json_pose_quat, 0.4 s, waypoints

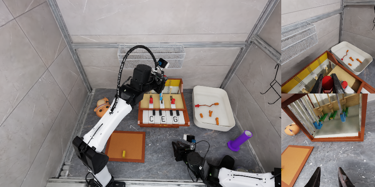R 226 -64 113, 83 44 -33, 32 -88 -36, 31. L 418 26 432, 72 -64 -27, -68 -73 -9, 17. Camera -102 92 877, 67 7 -73, 8 -100 -2
{"right": {"position": [0.226, -0.064, 0.113], "rotation": [0.246, -0.816, -0.038, -0.521], "gripper": 0.031}, "left": {"position": [0.418, 0.026, 0.432], "rotation": [0.189, 0.732, -0.315, 0.574], "gripper": 0.017}}

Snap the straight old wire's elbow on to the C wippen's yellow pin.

{"right": {"rotation": [0.247, -0.816, -0.037, -0.521], "gripper": 0.032}, "left": {"position": [0.430, 0.024, 0.420], "rotation": [0.204, 0.752, -0.307, 0.545], "gripper": 0.000}}
